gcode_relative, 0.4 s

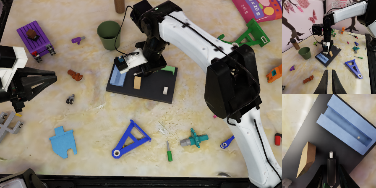R 389 9 30, -9 23 -97, 91 41 1, 33. L 251 231 236, 44 -85 -30, -89 -46 0, 9. Camera -2 12 712, 41 1 -91, 1 -100 -1

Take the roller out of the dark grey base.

T1 G91 G1 X-0.5 Y0.1 Z0.0 A0.0 B0.0 C0.0 S33.8
T2 G91 G1 X0.0 Y0.0 Z0.0 A0.0 B0.0 C0.0 S8.4
